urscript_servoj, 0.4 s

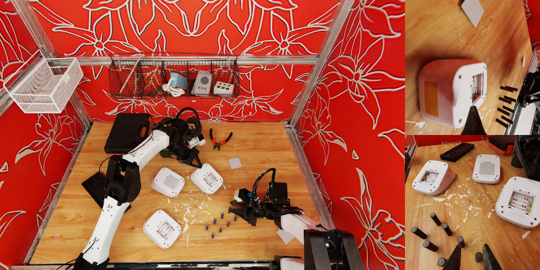R joints -1 74 21 -5 -61 -55, 225 -163 85, 27 86 -42, 95 -30 0, 24. L joints -27 144 131 -68 44 6, 410 -34 88, -20 -67 -71, -52 -54 66, 0. Camera -110 -45 873, 67 0 -75, 0 -100 0
servoj([-0.0143, 1.2946, 0.3579, -0.0927, -1.0638, -0.9652]) # right
rq_move(191) # right
servoj([-0.4671, 2.5205, 2.2897, -1.1786, 0.7602, 0.1128]) # left
rq_move(255) # left

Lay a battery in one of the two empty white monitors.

servoj([-0.2293, 1.5377, 0.5043, -0.6741, -1.2649, -1.7079]) # right
rq_move(192) # right
servoj([-0.4658, 2.4986, 2.2592, -1.1482, 0.7721, 0.0973]) # left
